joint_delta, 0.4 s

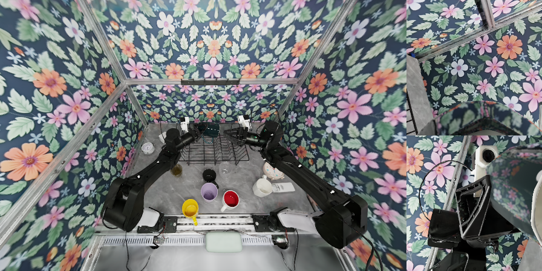R joints 20 77 62 14 -53 70, 325 -47 357, 31 95 -3, 31 -13 -94, 32. L joints -20 86 55 36 32 -71, 400 57 313, 60 -80 5, -33 -19 92, 78. Camera -48 64 801, 63 0 -77, -1 -100 0

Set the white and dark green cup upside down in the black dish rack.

R608471552128670313501 L487578660208426699459
